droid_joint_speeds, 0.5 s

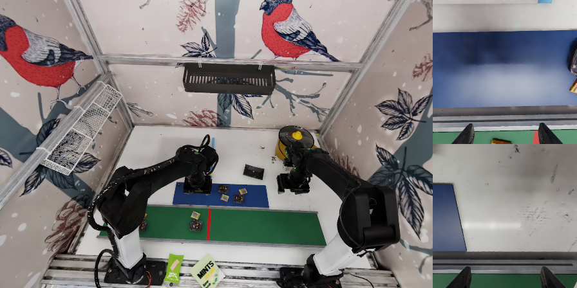R joints 7 98 71 -63 1 7, 299 -267 82, 0 0 -100, 0 -100 0, 64. L joints -34 106 78 -60 1 -34, 283 107 73, 2 -2 -100, -1 -100 2, 62. Camera -82 29 809, 66 2 -75, 4 -100 1

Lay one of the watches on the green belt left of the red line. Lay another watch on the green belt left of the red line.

[0.00, 0.00, 0.00, 0.00, 0.00, 0.00, 0.30, -0.11, 0.40, 0.57, -0.16, 0.01, -0.11, 0.31]
